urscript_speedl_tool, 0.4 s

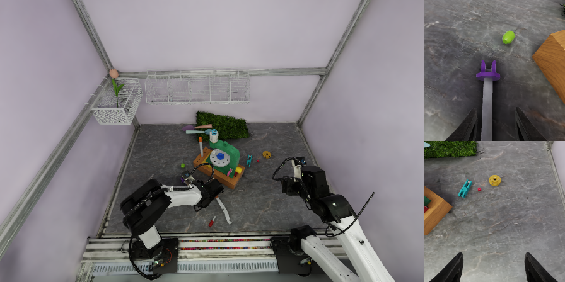R 336 687 340, -1 70 71, 100 -1 1, 66. L -110 840 381, -40 64 65, 82 -7 57, 40. Camera 888, 0 78 63, 100 0 0

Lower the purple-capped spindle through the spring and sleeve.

speedl(in_tool([0.000, 0.000, 0.000, 0.00, 0.00, 0.00]), a=5) # right
rq_move(69) # right
speedl(in_tool([0.001, -0.001, -0.001, 0.01, -0.01, 0.00]), a=5) # left
rq_move(143) # left
